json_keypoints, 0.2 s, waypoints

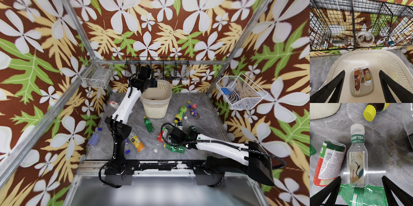R 189 -99 70, 41 7 -91, -10 -99 -12, 91. L 533 92 334, 80 -21 -57, -17 -98 13, 79. Camera -48 64 797, 63 0 -78, 0 -100 0
{"right": {"points": [140.2, -107.8, 179.4, 194.4, -44.4, 77.0, 183.9, -153.6, 63.5]}, "left": {"points": [437.5, 118.0, 401.5, 524.9, 44.2, 340.2, 541.3, 140.6, 327.0]}}

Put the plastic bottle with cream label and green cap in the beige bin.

{"right": {"points": [150.7, -97.7, 145.2, 204.4, -35.6, 43.8, 196.5, -136.5, 29.4]}, "left": {"points": [425.7, 125.1, 413.4, 513.1, 51.9, 351.2, 528.9, 148.9, 338.2]}}
